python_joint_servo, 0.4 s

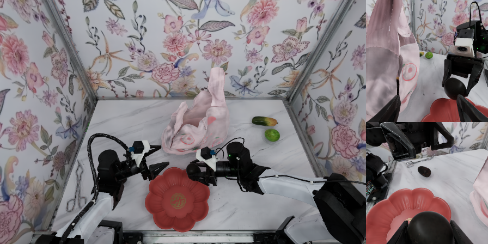R joints 40 81 34 23 -39 -12, 218 22 154, 12 95 -30, 98 -15 -9, 53. L joints -6 57 17 36 59 1, 245 136 213, 43 -90 -4, -90 -43 3, 73. Camera -135 59 868, 64 0 -77, 0 -100 0
right.servo_j([0.695, 1.421, 0.599, 0.409, -0.685, -0.203])
right.gripper.move(0.053)
left.servo_j([-0.108, 0.987, 0.294, 0.625, 1.025, 0.018])
left.gripper.move(0.073)

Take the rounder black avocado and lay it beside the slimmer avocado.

right.servo_j([0.628, 1.563, 0.526, 1.021, -0.846, -0.019])
right.gripper.move(0.046)
left.servo_j([-0.182, 1.453, 0.256, 1.174, 1.277, -0.007])
left.gripper.move(0.076)
